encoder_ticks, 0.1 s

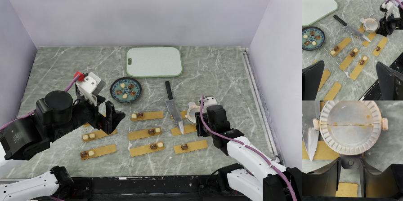R joints 17 57 19 -7 4 3, 245 -241 44, 69 14 -71, 21 -98 1, 30. L joints -54 47 69 -41 -9 -11, 168 99 351, 67 -67 -32, -67 -73 13, 88. Camera -179 6 955, 52 -3 -85, -2 -100 3
2237,2700,2264,1966,2088,2085,30,1434,2588,2832,1582,1951,1919,88

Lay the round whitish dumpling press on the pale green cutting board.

2220,2714,2407,1830,2059,2060,19,1434,2588,2832,1582,1951,1919,88
